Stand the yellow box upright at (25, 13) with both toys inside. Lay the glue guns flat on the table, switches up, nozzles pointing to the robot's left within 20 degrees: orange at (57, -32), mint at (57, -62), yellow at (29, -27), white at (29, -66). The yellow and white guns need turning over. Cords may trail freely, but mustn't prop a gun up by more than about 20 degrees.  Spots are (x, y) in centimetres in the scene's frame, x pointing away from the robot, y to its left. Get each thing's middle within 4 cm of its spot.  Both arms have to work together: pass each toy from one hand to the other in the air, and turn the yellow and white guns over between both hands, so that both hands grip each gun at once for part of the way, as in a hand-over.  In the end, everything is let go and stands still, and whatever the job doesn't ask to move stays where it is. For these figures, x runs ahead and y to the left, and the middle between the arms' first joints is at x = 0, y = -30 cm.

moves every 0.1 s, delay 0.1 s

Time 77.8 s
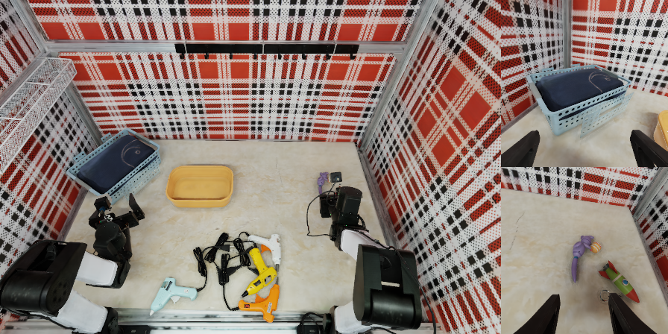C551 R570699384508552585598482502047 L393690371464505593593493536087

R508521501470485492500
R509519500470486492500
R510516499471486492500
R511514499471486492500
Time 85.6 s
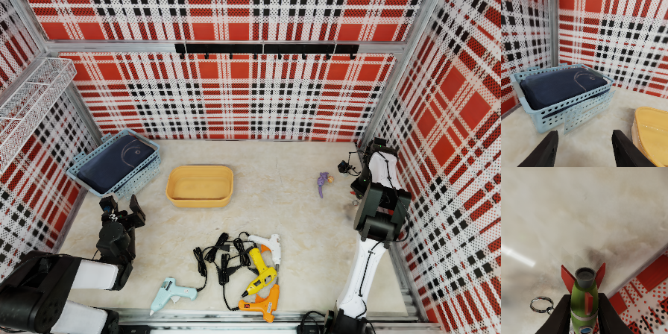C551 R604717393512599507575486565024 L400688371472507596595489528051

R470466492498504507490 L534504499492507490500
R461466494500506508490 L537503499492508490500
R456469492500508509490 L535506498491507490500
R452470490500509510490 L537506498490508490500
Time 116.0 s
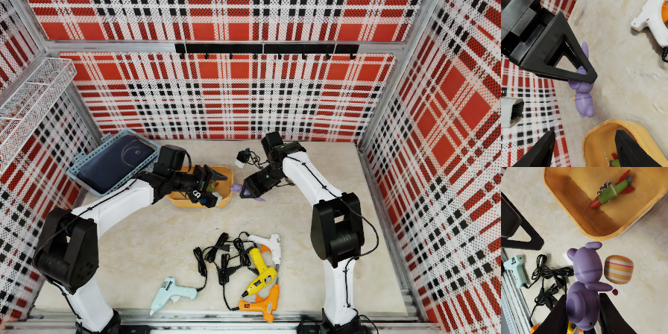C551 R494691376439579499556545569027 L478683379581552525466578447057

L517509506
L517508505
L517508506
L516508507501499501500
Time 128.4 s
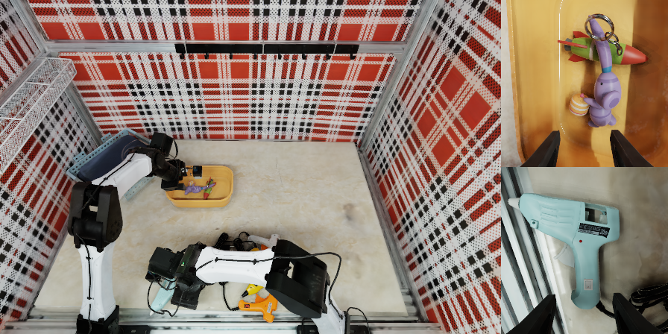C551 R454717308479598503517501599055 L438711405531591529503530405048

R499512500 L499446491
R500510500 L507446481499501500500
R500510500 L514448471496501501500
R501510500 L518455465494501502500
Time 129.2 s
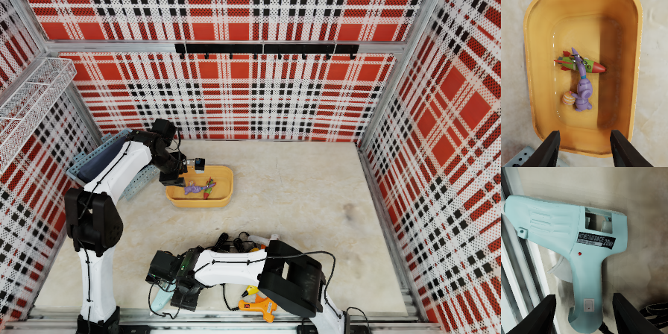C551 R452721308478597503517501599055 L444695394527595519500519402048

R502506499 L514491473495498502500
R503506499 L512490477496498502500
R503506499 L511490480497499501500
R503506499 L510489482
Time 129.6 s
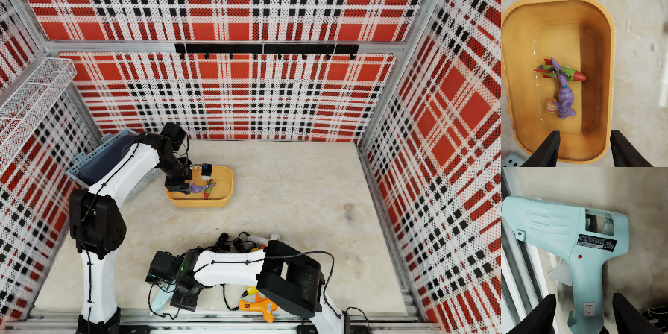C551 R452722308478597503517501599055 L448696388524596513500513401048

R504506499 L509489484499499500500
R504506499 L509489485499499500500
R504505499 L510488485
R504505499 L510488485499500500500
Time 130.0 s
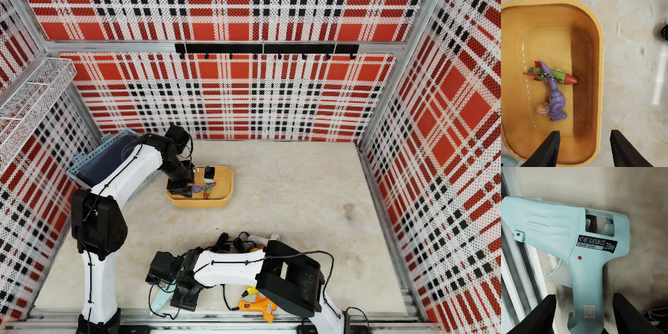C551 R452722308477597503517500599055 L449697385522597510500510400048

R504505499 L508488487
R503504499 L506487490
R502503500 L505486493
L505486495
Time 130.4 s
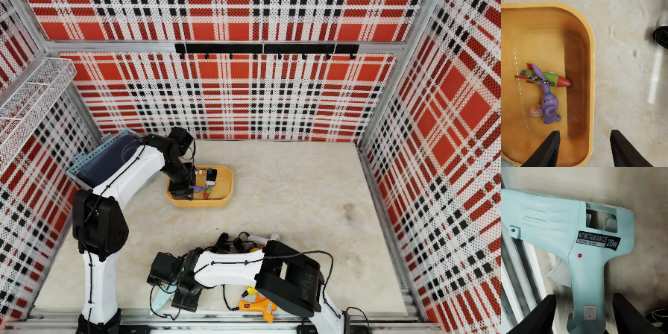C551 R453723308478598503517501599055 L450697383521597507500507400048

L505486495503500499500
L505486495503500499500
L505487496503500498500
L503490497
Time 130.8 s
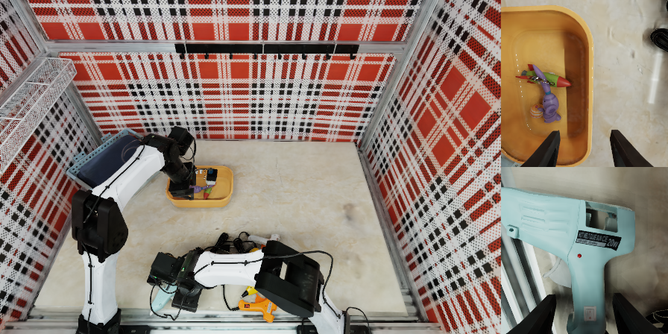C551 R453724308478598503517501599055 L451695382521597508500509400048

L501498498
L500503499
L500505499
L501503500
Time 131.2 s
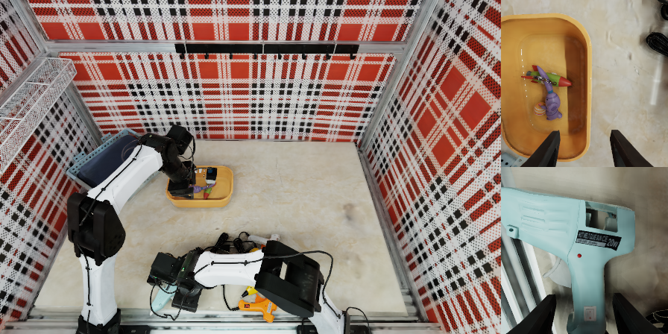C551 R453724308479598503517501599055 L451693382522597510500510400048

L501502500
hold
hold
hold
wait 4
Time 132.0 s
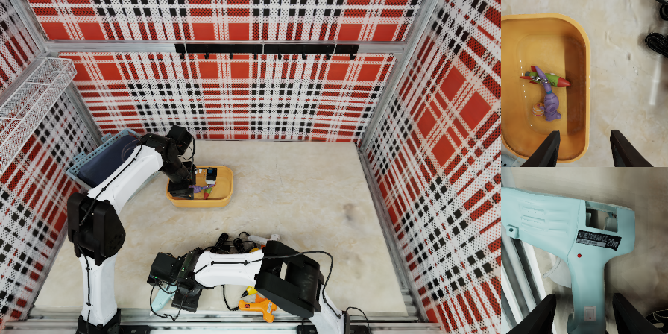C551 R453724308479598503517501599055 L451693381522597509500509400048

R500500500500500500460 L502512501
R500500500500500500460 L503523503
R500500500500500500464 L504533504501500500500
R500500500500500500468 L506534507
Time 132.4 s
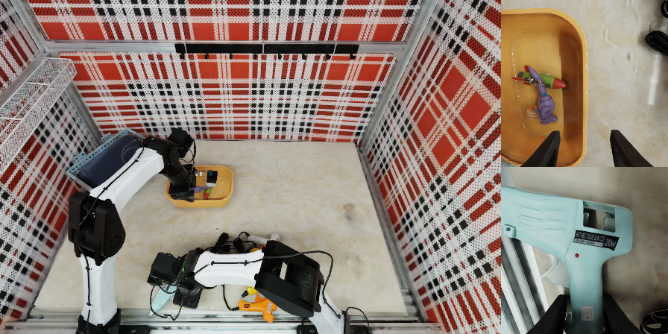C551 R453724308479598503517500599034 L451697381522597508500508400048

R500500500500500500468 L506523508504500499500
R500500500500500500468 L507518510504500499500
L506518509504500499500
L505516507
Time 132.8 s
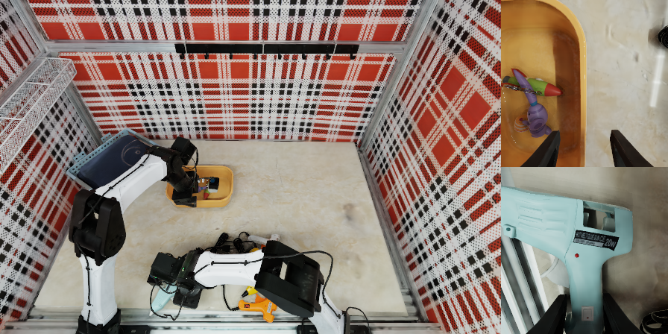C551 R453724308479598503517500599034 L452705381523597509501509400048

L504519505
L504517506
L504516504
L503517503
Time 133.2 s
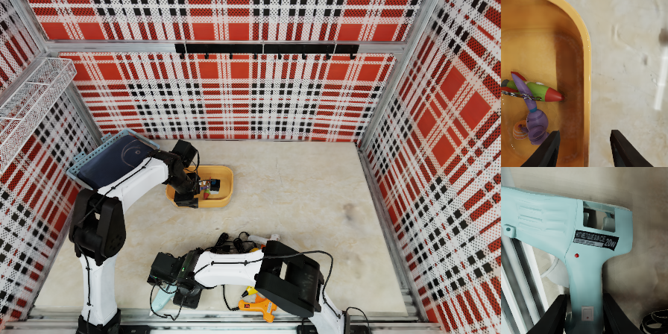C551 R453724308479598503517500599034 L453708382524597511501511401048

L503517503
L502517502
L502517502
L502517501
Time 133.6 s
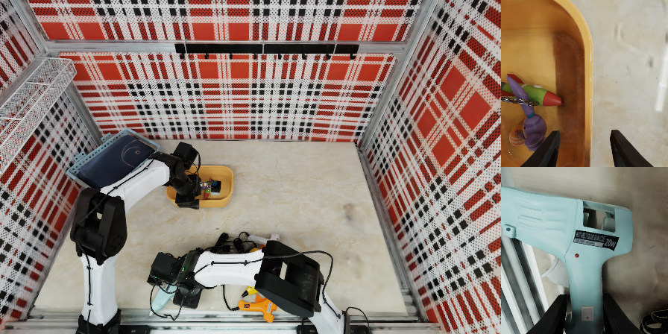C551 R453724308479598503517500599034 L453711382524596511501511401048

L502516502
L502516501
L502514501
L501512501
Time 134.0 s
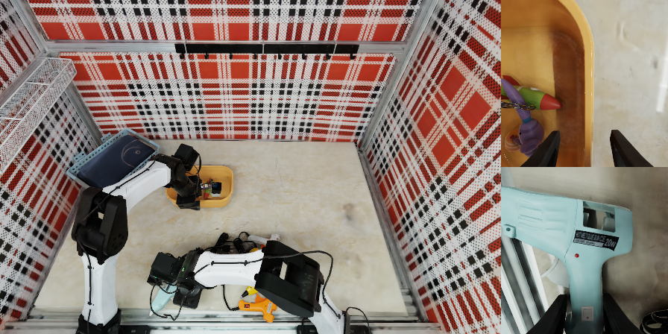C551 R453724308479598503517500599034 L454713383524596511501512401048

L501510501
L501510501
L501510500
L501510500
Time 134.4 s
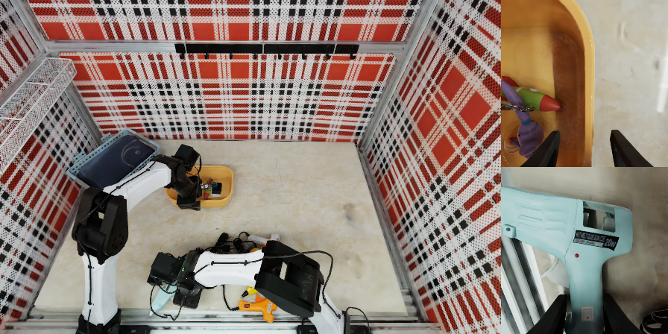C551 R453724308479598503517500599034 L454713383524596512501512401048

L500508500
L499505500
L499502500
hold
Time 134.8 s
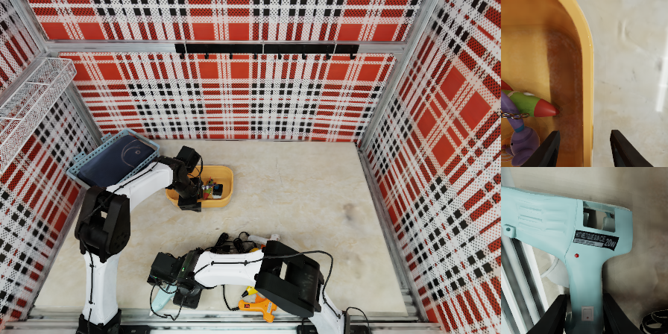C551 R453724308479598503517500599034 L454716383524597510500511401048

hold
hold
L499500500500500501460
L499500500500500500460
L499500500500500500471
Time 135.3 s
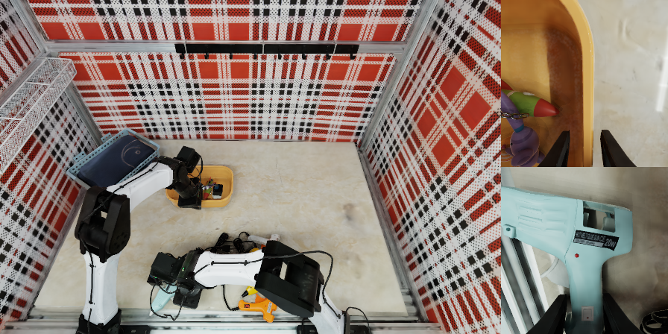C551 R453724308479598503517500599034 L454716383523597511501511401018

L499500500500500500493
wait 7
L500486496
L500473492
R500483500 L491463479500497500496
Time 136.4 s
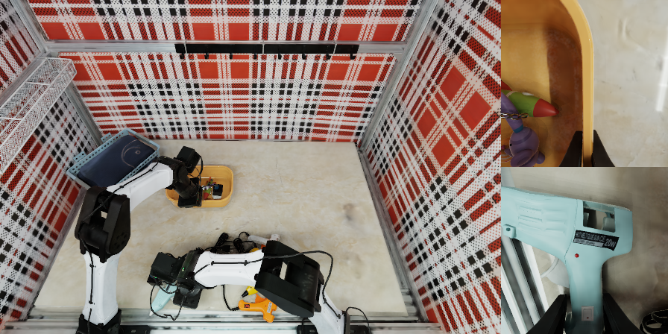C551 R453724308479598503517500599034 L454716383523597510501510401005

R500467500 L481454467500493500496
R503454503 L475455462502490499496
R504442508501502502490 L474459468504489498496
R507436511501503503490 L474468475506488498496
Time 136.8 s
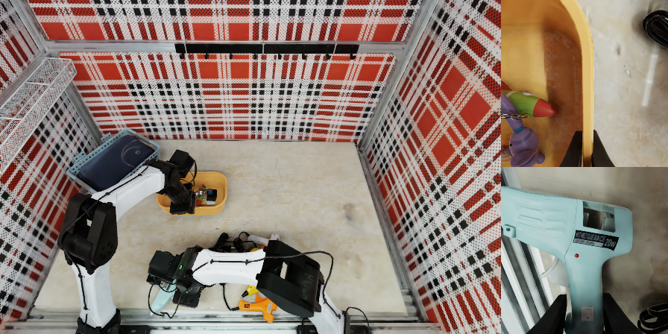C551 R454720308482598502517501599034 L449709370521598506505505400005

R505447509501502504490 L481477489506490499496
R511451513501504503490 L480481490506490499496
R517455516501505502490 L480481489507490498496
R520450520501506502490 L474480482507488498496
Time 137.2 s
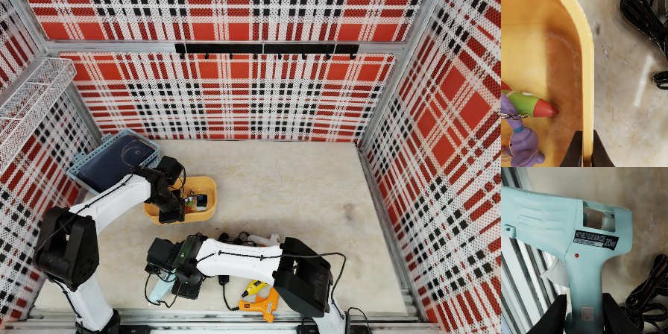C551 R456708310482598503520501598034 L442707362519598507514504401005

R514454517501505504490 L480478491508490498496
R515452518502505505490 L481478494509490498496
R518453518502505504490 L479482491508490498496
R522450521502506503490 L472485483506489499496
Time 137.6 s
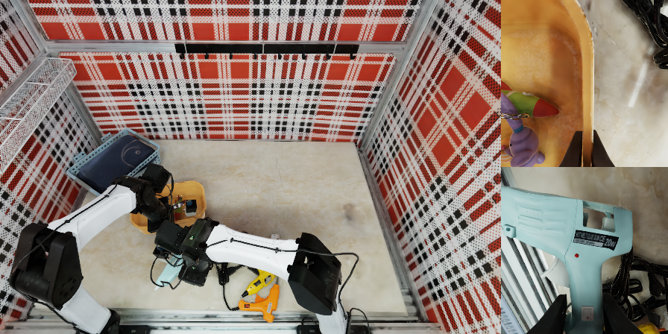C551 R462700316483598504527501596034 L435705354519598509523505403005

R517456517502504504490 L478484490507491499496
R519456518502504504490 L478484492507491499496
R522457518502504503490 L476487489506491499496
R525453521502505504490 L470489484505489499496
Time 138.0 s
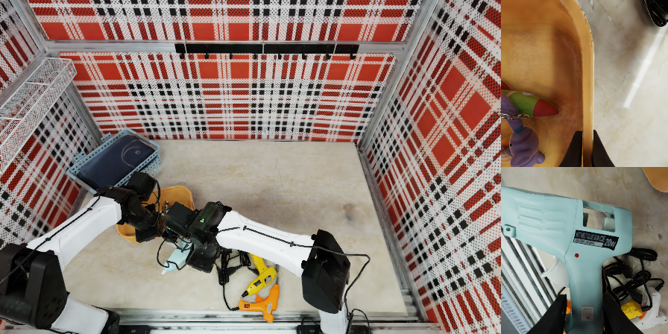C551 R468691322483598506534500594034 L428705348517598511532505405005

R520458517502504504490 L477487490506491499496
R523460518503504504490 L477488490506492499496
R525462519503504504490 L475490488505492500496
R529462523503505504490 L468492484505491500496
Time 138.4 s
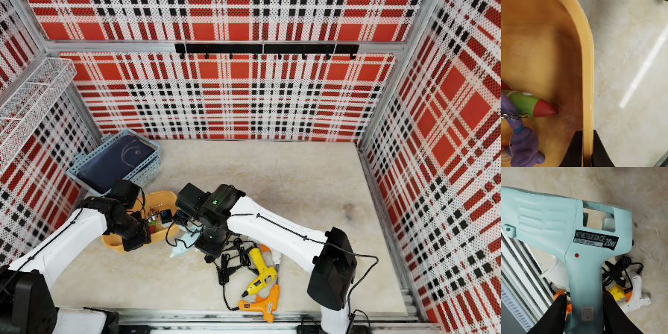C551 R474684329484598507541500591034 L419705342516598514542506409005

R524465519504504505490 L477490489505494500496
R525468520504504505490 L477491490505495500496
R527472520505504505490 L475493489505495500496
R530473526505505505490 L468495485504493499496
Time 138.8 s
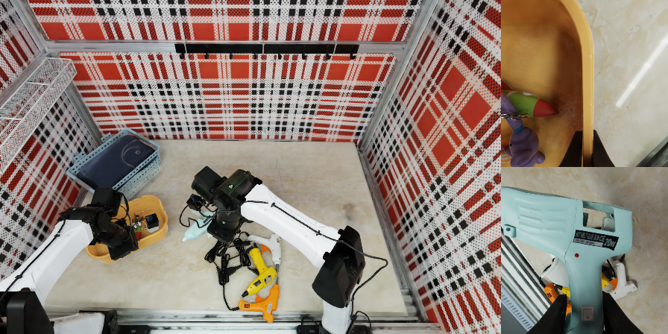C551 R481679336484598509547499588034 L412705337514598515549506413005

R524474521505504505490 L477493489504496499496
R524479520506504505490 L482493492504498499496
R525482521507503505490 L484495493505499499496
R530484526508505505490 L479497490505497499496
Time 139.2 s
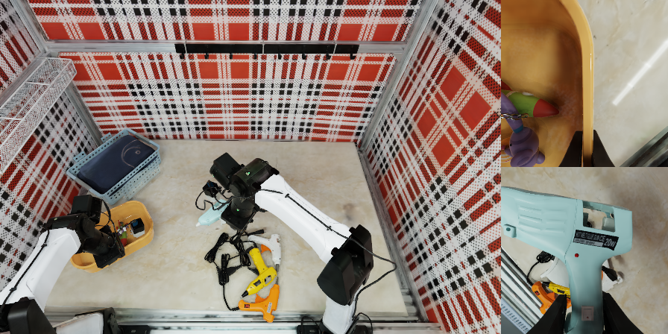C551 R491677344485598512554498584034 L402706332512598516558506419005

R524486522507504505490 L484495493505498500496
R522488524507503505490 L487495496505499500496
R522491525508503505490 L488496497505500500496
R527492529509504505490 L485498496505498499496
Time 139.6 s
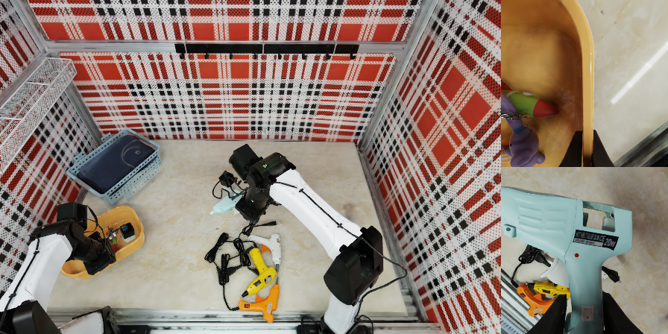C551 R500677352485598516560496580034 L396707328511598516562506422005

R522489524508503505490 L489497499506499500496
R520487525509503505490 L492497501506500500496
R520487527510503505490 L494498504507501500496
R525490530510504505490 L491500504507500500496
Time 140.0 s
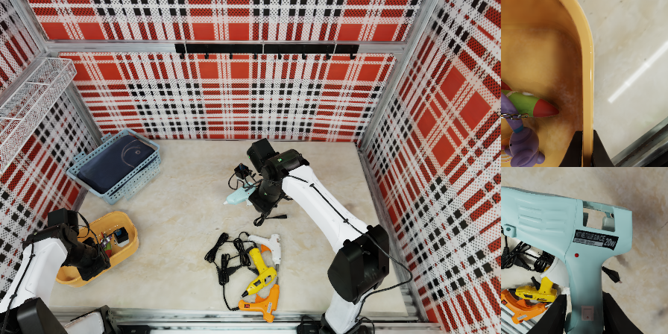C551 R509679360486597520566494575034 L392710325511598515565504424005

R521489524509503505490 L493498506507500501496
R520488525509503505490 L495498508507501501496
R520489527509503505490 L497499510507502501496
R524490531510504505490 L497501509507501501496
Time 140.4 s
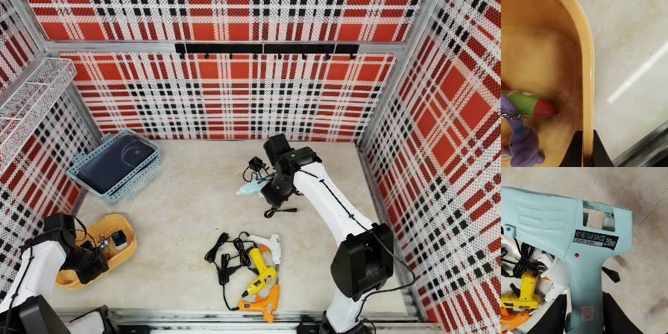C551 R518681367486596525571492570034 L391712324511598516566505425005

R519492526508503504490 L497500509507501500496
R519494527508503504490 L497499509506501500496
R519497529508503504490 L497499509506501500496
R524499534508504504490 L498501508505501500496
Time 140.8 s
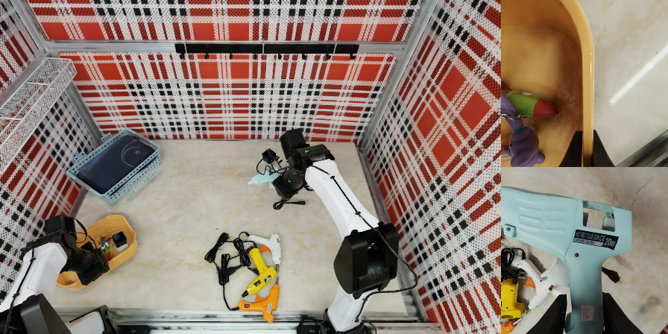C551 R526681375487594531576490564034 L390714324511598517565506424005

R520498529507503503490 L499500507505500500496
R519498530507503503490 L499500505504500500496
R519496532508503503490 L499501504503500500496
R523494537509504504490 L500502503
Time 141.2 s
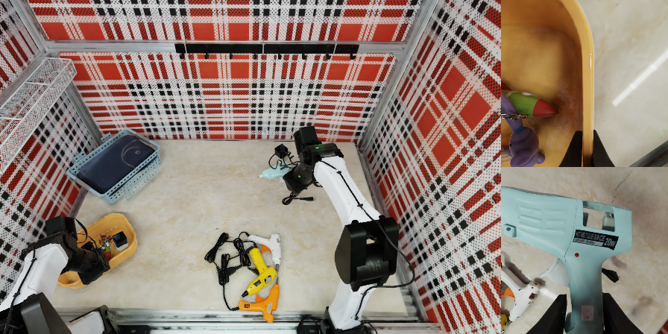C551 R535684382488594533580489559034 L390715325511597520565508424005

R519490533510504503490 L500501502
R520487535511504503490 L500501501
R521486537512504503490 L500502501
R525487542512505503490 L501503500
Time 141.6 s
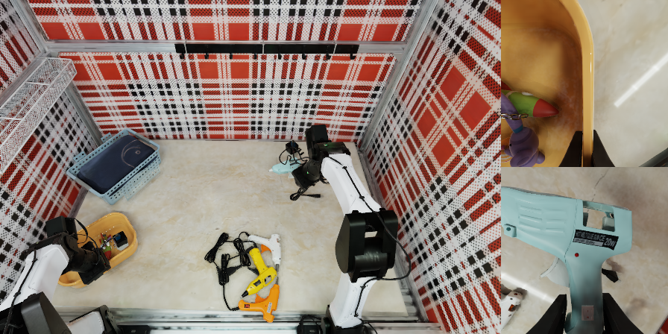C551 R543687389490593536584489553034 L390715326510597521565510424005

R521488535510504503490 L501502500
R522488535510504503490 L500502499
R522487536511504503490 L500502498
R525487541512504503490 L500501498
